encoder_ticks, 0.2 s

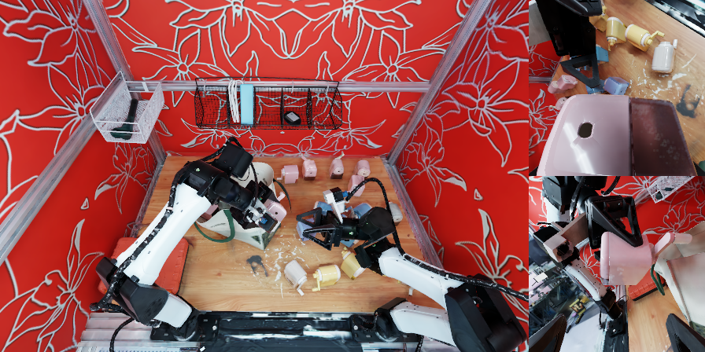R joints 25 70 27 55 -63 46, 203 -44 282, 2 99 11, 82 4 -57, 91. L joints -31 85 99 -76 29 103, 231 59 304, 8 -63 -77, -59 59 -55, 78. Camera -135 67 880, 65 0 -76, 0 -100 0
2329,2846,2360,2679,1332,2573,91,1699,3018,3171,1188,2376,3220,78

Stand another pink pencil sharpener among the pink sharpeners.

2329,2846,2360,2679,1332,2573,92,1678,2991,3144,1239,2383,3203,38
